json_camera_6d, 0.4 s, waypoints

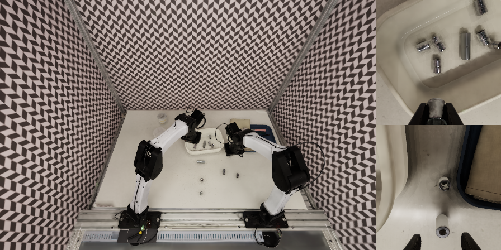R 259 169 929, 0 48 88, 99 -10 6, 40. L 31 97 914, 14 45 88, 95 20 -26, 19. Camera 882, -2 -63 -78
{"right": {"position": [0.259, 0.169, 0.929], "rotation": [-0.116, -0.872, 0.476, 0.993, -0.101, 0.058], "gripper": 0.040}, "left": {"position": [0.031, 0.097, 0.914], "rotation": [0.291, -0.869, 0.399, 0.946, 0.199, -0.256], "gripper": 0.019}}

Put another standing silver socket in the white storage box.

{"right": {"position": [0.261, 0.166, 0.926], "rotation": [-0.112, -0.881, 0.460, 0.994, -0.100, 0.051], "gripper": 0.041}, "left": {"position": [0.046, 0.057, 0.939], "rotation": [0.288, -0.891, 0.351, 0.942, 0.198, -0.271], "gripper": 0.000}}
